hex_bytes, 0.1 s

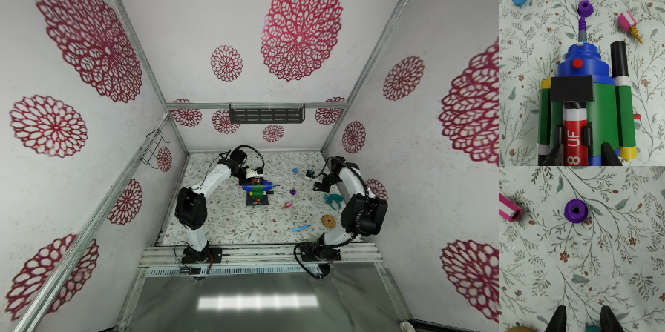R 391 741 463, -28 94 20, 44 -6 90, 26. L 18 700 482, 58 80 14, 2 15 -99, 30. Camera 878, 0 76 65, 100 0 0

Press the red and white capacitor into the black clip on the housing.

72D89983682F6AB7CFBB17DA82D77785489978CAD3
